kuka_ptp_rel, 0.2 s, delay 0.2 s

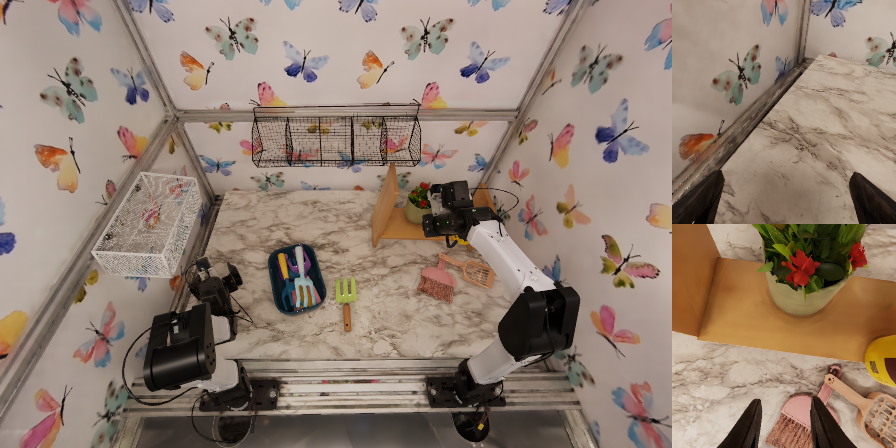R joints 8 93 84 -45 3 0, 421 -255 210, 56 4 -83, 9 -100 2, 35. L joints 16 85 11 56 -10 -5, 325 425 101, 85 43 -30, 45 -89 2, 93. Camera -110 51 902, 62 -1 -79, -1 -100 0

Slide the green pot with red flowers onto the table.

R: PTP_REL {A1 -3.45, A2 3.66, A3 5.25, A4 -0.54, A5 -2.80, A6 -2.76}
R: GRIP(36.0)
